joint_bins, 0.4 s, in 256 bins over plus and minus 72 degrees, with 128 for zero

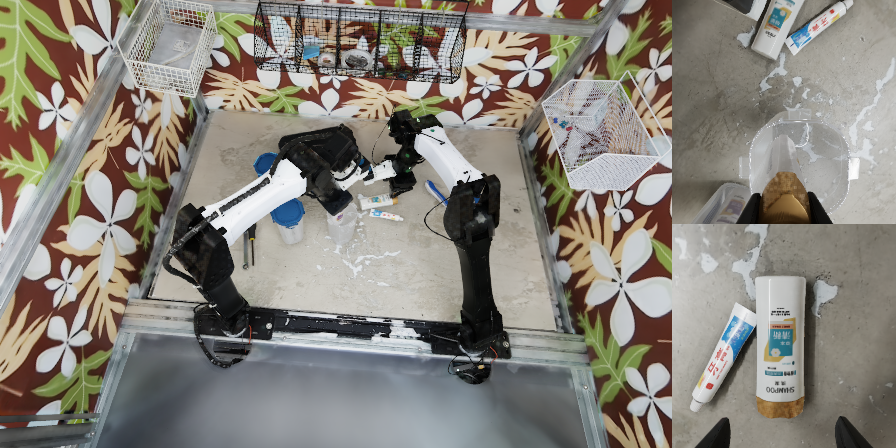R joints 23 134 124 -78 -12 -84, 413 -87 81, -6 20 -98, 95 30 1, 60. L joints -40 94 87 -62 2 8, 286 59 183, 25 -25 -94, -74 -67 -1, 25. Camera -178 43 944, 47 2 -88, 7 -100 2

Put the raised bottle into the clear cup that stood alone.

128 127 122 136 128 128 167 127 128 113 142 125 127 56
